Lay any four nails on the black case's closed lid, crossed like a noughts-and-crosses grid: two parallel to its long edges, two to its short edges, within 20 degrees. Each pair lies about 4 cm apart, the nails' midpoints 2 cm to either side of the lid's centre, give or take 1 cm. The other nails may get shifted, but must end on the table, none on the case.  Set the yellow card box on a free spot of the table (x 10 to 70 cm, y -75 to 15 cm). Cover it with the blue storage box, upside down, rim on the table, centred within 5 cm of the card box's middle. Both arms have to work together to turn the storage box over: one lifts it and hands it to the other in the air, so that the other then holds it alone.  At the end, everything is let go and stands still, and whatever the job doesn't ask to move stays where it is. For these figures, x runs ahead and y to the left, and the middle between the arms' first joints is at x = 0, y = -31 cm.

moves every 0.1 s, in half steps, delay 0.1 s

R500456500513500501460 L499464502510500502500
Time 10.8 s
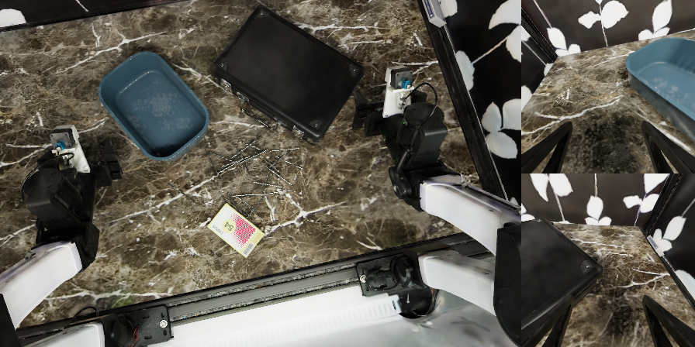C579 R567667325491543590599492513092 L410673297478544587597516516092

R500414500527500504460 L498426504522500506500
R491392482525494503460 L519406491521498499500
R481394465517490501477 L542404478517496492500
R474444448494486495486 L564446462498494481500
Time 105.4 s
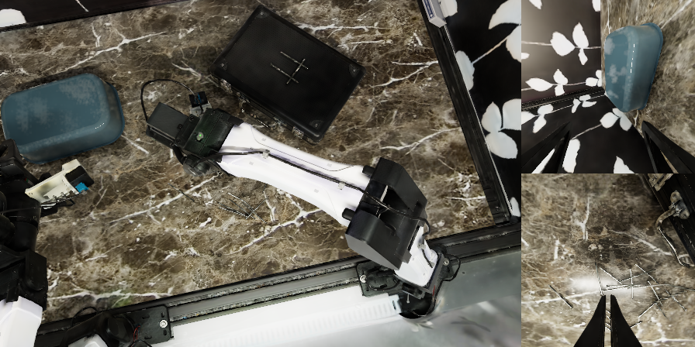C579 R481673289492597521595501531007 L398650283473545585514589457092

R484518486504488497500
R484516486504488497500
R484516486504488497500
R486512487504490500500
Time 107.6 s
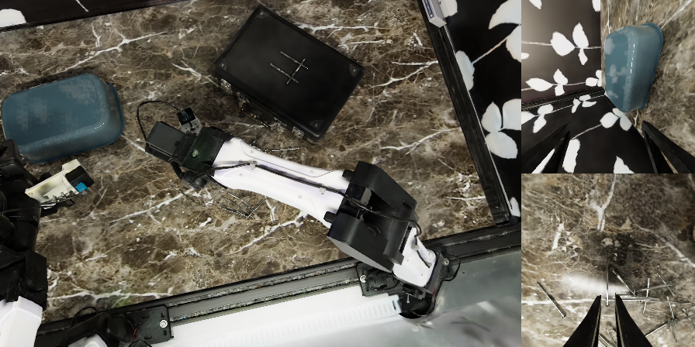C579 R477681287490597522589498546019 L398650283473545585514589457092

R496526505
R498522504
R498520504
R498518504
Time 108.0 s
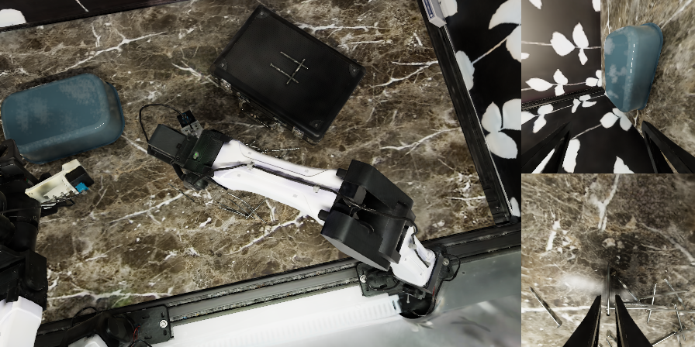C579 R477684287490597523588498547019 L398650283473545585514589457092

R497518505
R500516504
R500516504
R501516503
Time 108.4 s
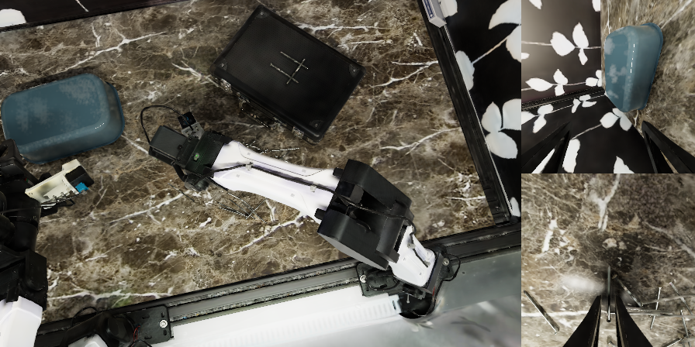C579 R477686287490597523588498547019 L398650283473545585514589457092

R500512504
R500512504
R500510504
R498510504
R499510502
R498510504
R499510502
R497510501
R499510502
R499510502
R499510502
R499510502
R499510502
R499510502497500501481
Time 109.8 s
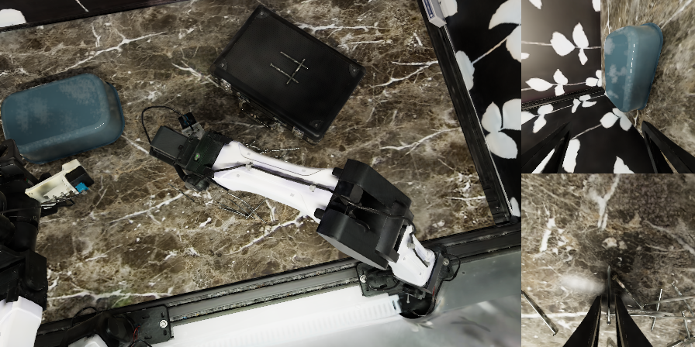C579 R477686287490597522588499547019 L398650283473545585514589457092

R499510502497500501481
R504510502496500498495
R508510502
R508510502
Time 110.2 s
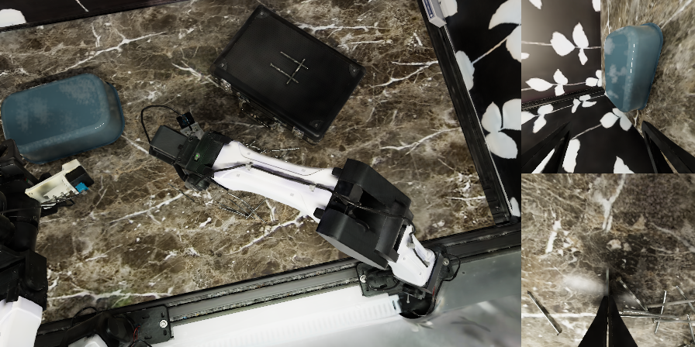C579 R476686287487597521588501547002 L398650283473545585514589457092

R508510502
R508464502497506496499
R508418502498510499499
R518384517498522499499
R526360534500534504499
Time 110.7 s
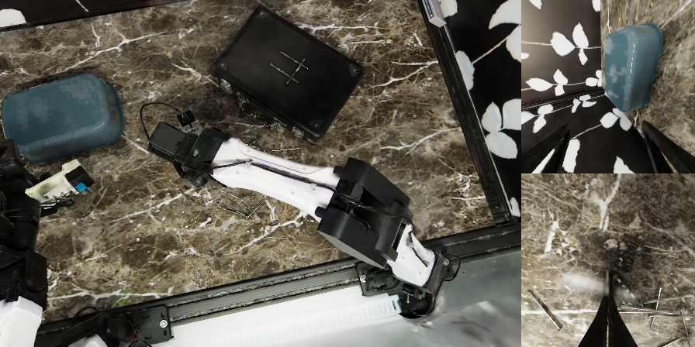C579 R476681288489597520589500545002 L398650283473545585514589457092

R546382553500542504499
R566412562500546504499
R564434552501540503499
R559436552504538506499
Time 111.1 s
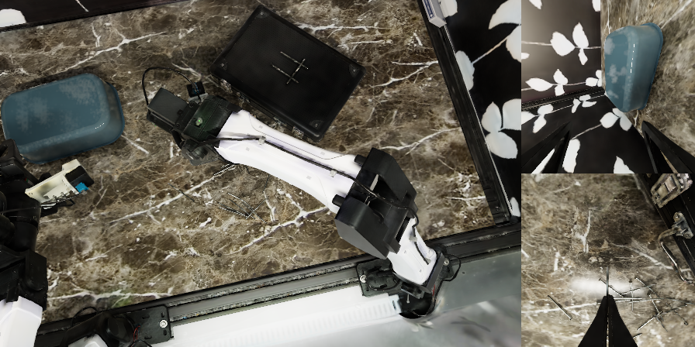C579 R483674298494598520597501526002 L398650283473545585514589457092

R553430556506538510499
R541428553508534511499
R542426555510536511499
R546426566510540511499
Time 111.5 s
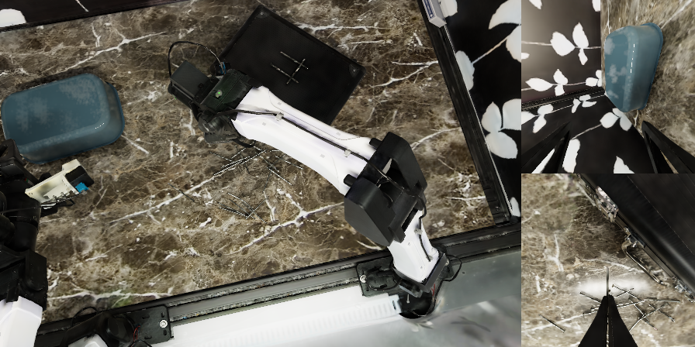C579 R490673307496598520600502509002 L398650283473545585514589457092

R543428560510536511499
R544428565510538511499
R547436564511540510499
R541440555509536509499
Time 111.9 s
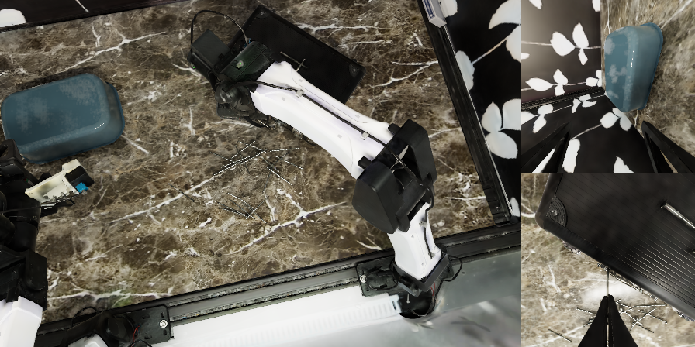C579 R497668317496597523599506491002 L398650283473545585514589457092

R545448559509538509499
R550454563508540506499
R545462554506536505499
R547468555507536503499
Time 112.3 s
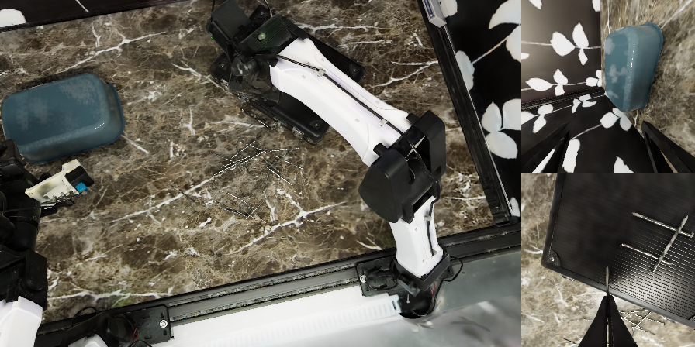C579 R503664328496596526596512473002 L398650283473545585514589457092

R546470548505534503499
R540466547505532503499
R532466540507526503499
R530474530504524500499
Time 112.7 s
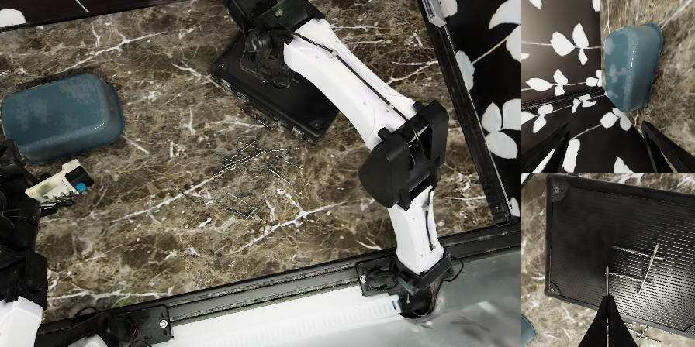C579 R509664336497596528590514459002 L398650283473545585514589457092

R526480519503522499499
R520484518501520498499
R522484515502518496499
R520482514502516496499
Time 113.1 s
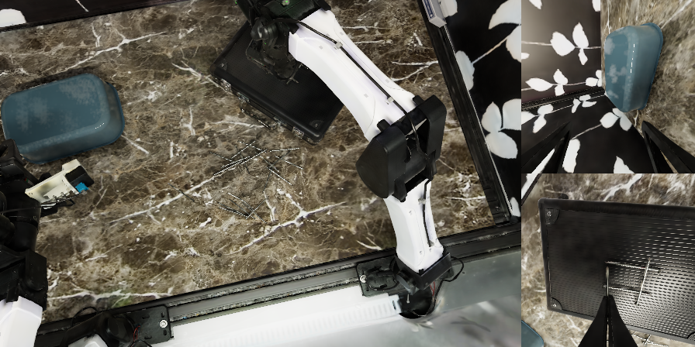C579 R511665339499596527587514452002 L398650283473545585514589457092

R522480510502514496499
R519478511504514497499
R521478512504514497499
R518478509504512497499
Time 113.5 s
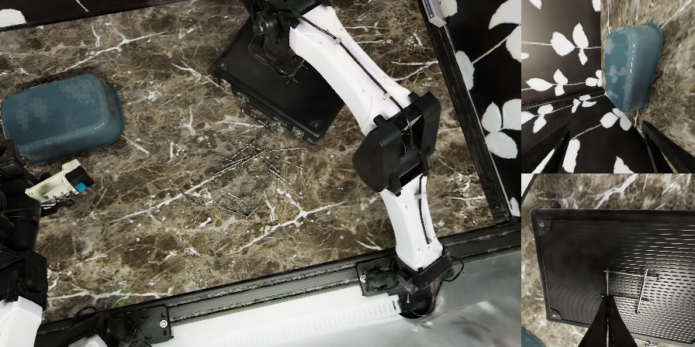C579 R513666341501597526584513448002 L398650283473545585514589457092

R513476506504508497499
R511474501504506497499
R508472502505506498499
R509472500505506498499
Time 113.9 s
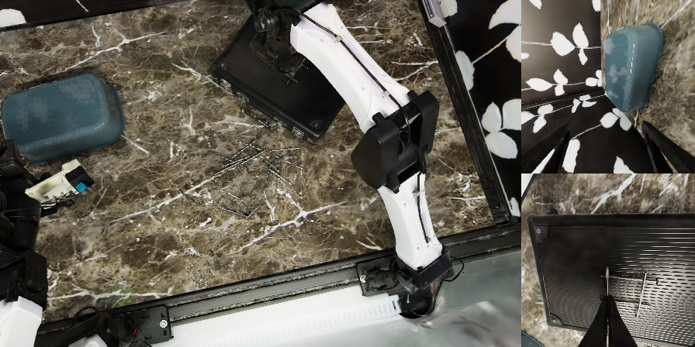C579 R514667342501597525583513446002 L398650283473545585514589457092

R509472500505506498499
R507472499505504498499
R504474500
R502478501
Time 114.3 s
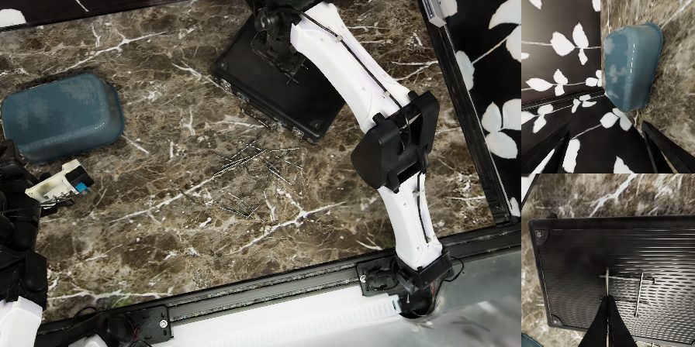C579 R515666342503596526582512444002 L398650283473545585514589457092

R500480500
R500484500
R500486500
R500486500
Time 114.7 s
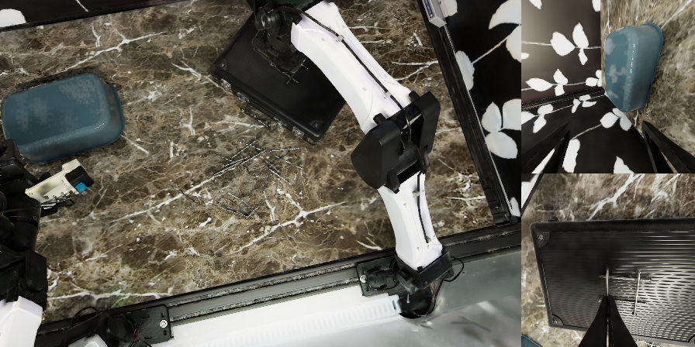C579 R515665342504596527582513444002 L398650283473545585514589457092

R498490499
R498496499
hold
R501506498
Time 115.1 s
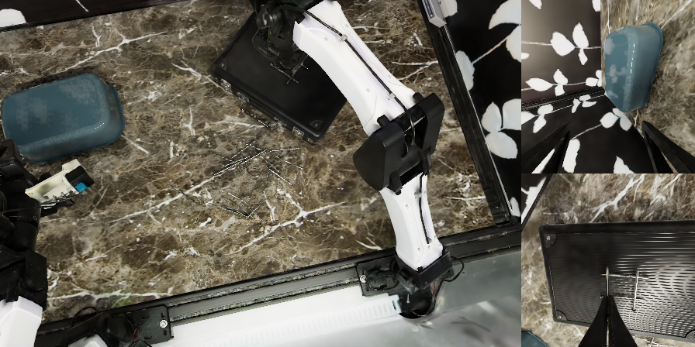C579 R515663342503596528582514444002 L398650283473545585514589457092

R501506498
R501504498
R501506498
R500504500
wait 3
R495510496
R494516495500502500499
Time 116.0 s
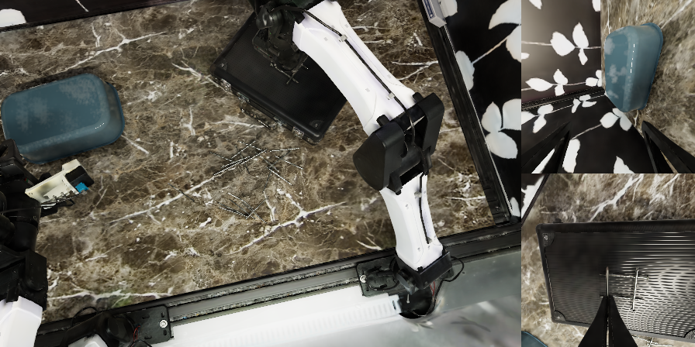C579 R515663342503596527582513444002 L398650283473545585514589457092

R494516495
R495506502
R493500506505502503499
R493500506505502503499
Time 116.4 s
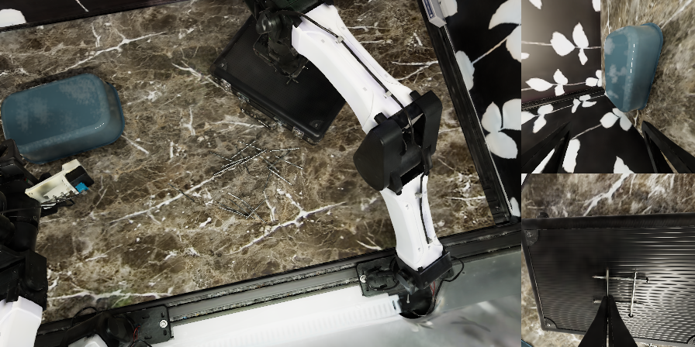C579 R516667341505597525582511443002 L398650283473545585514589457092

R493502506505502503499
R493504506
R493504506
R493502506
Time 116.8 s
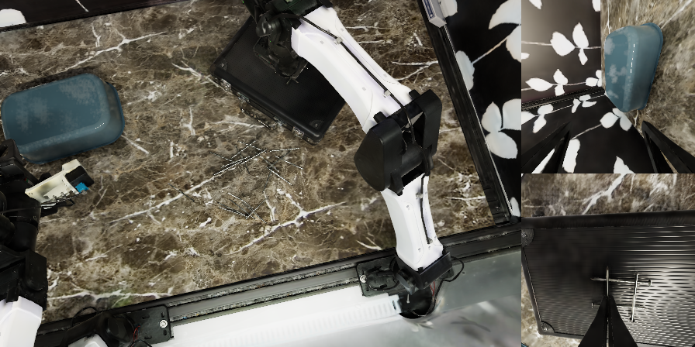C579 R516669341505597525581511443002 L398650283473545585514589457092

R494502504
R494500504
R494500504
R494500504
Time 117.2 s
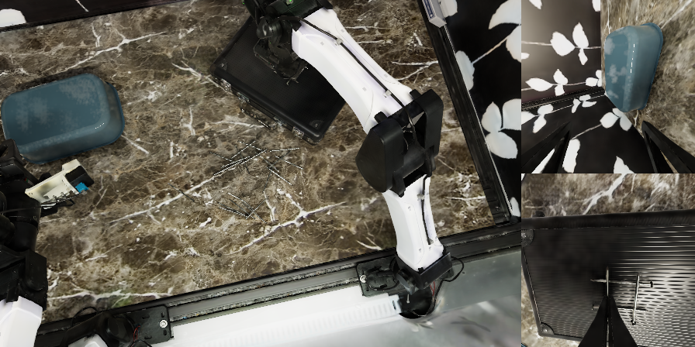C579 R516669341504596526581512443002 L398650283473545585514589457092

R495500502
R495500502
R495500502
R496500500
hold
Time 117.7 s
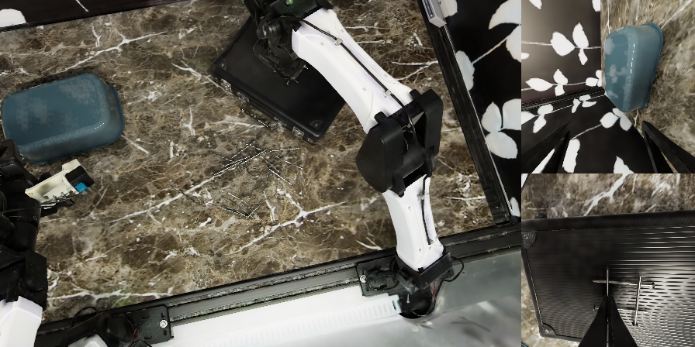C579 R515669342504596527581513443002 L398650283473545585514589457092

hold
hold
hold
R500502500500498500527
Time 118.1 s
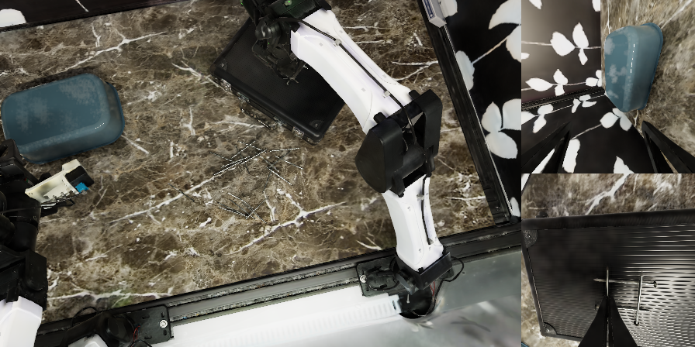C579 R515669342504596528581513443002 L398650283473545585514589457092

R500500500500500500527
R500500500500498500518
R504502497
R504502497
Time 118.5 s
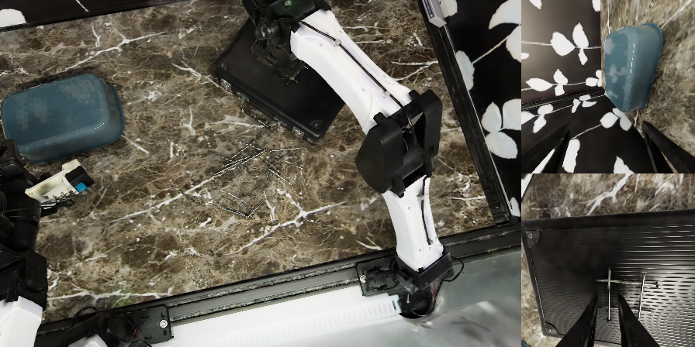C579 R515669342503596528581514443027 L398650283473545585514589457092

hold
R503452499506500505500
R503406499516500512500
R503374493522500515500
R504360486525500516500
